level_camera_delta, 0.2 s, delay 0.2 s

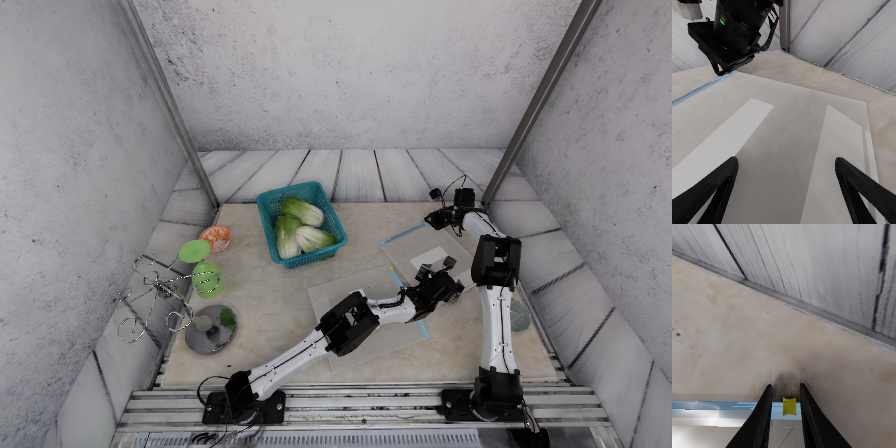R 383 860 789, -35 70 62, 87 1 49, 30. L 373 863 525, 55 37 75, 80 0 -60, 96. Camera 878, 0 75 66, 100 0 0

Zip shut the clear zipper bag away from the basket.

R502498496499500499475 L495529493496502507500
